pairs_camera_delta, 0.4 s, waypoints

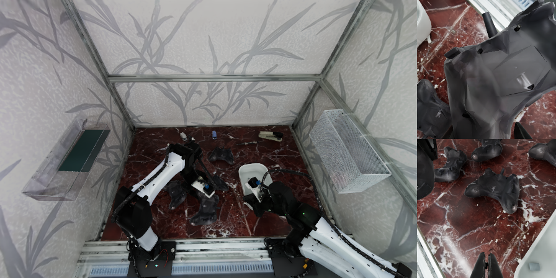R 164 262 750, -67 6 74, 64 -45 62, 2. L -31 238 751, 40 79 45, -66 60 -45, 52. Camera 912, 0 -62 -79

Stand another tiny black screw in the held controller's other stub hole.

R: position x=-38 y=-6 z=-38 rotation rx=+14.3 ry=-19.4 rz=-2.5 grip=-2 | L: position x=+0 y=+0 z=+0 rotation rx=-0.1 ry=+0.4 rz=+0.2 grip=-41
